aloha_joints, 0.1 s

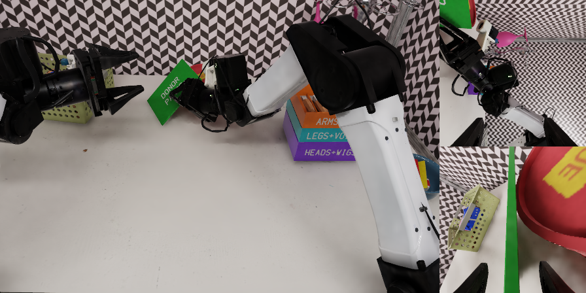R joints 28 133 80 31 -19 43, 515 33 59, 62 70 -35, 29 -62 -73, 55. L joints -11 90 36 53 49 -90, 367 105 207, 50 -86 -1, 2 -1 100, 60. Camera -157 -24 480, 76 -5 -65, -4 -100 3
[-0.195, 1.566, 0.629, 0.925, 0.850, -1.562, 0.63, 0.488, 2.313, 1.402, 0.548, -0.340, 0.757, 0.58]

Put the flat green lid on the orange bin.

[-0.195, 1.566, 0.629, 0.925, 0.850, -1.562, 0.64, 0.488, 2.313, 1.402, 0.548, -0.340, 0.757, 0.55]
